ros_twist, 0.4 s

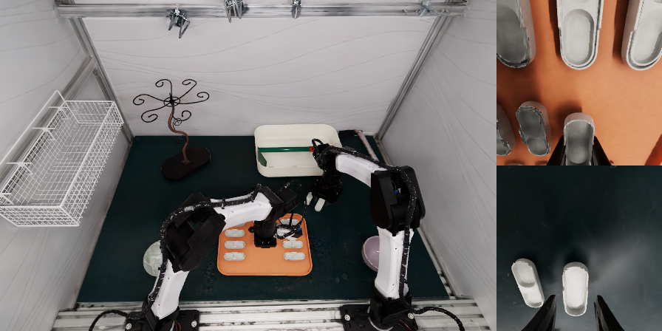R 385 -220 30, -2 0 -100, -55 -83 1, 38. L 229 8 32, -1 0 -100, -100 2 1, 23. Camera -142 77 865, 65 -3 -76, -3 -100 1

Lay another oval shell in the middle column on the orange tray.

right_twist: {linear: {x: -0.001, y: -0.001, z: -0.025}, angular: {x: 0.00, y: 0.00, z: 0.00}}
right_gripper: {position: 0.039}
left_twist: {linear: {x: -0.002, y: 0.000, z: -0.020}, angular: {x: 0.00, y: 0.00, z: 0.00}}
left_gripper: {position: 0.018}
